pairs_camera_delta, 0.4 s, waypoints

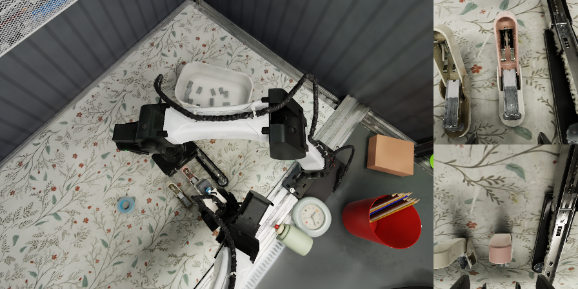R -99 54 669, 9 39 92, 75 -63 20, 47. L -30 153 693, -51 -33 79, 77 -59 25, 47. Camera 760, 0 -27 -96

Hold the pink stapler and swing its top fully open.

R: position x=-1 y=+1 z=-4 rotation rx=+0.9 ry=-0.3 rz=-0.2 grip=+1 | L: position x=+0 y=-16 z=-23 rotation rx=+4.1 ry=+1.0 rz=-1.7 grip=+1
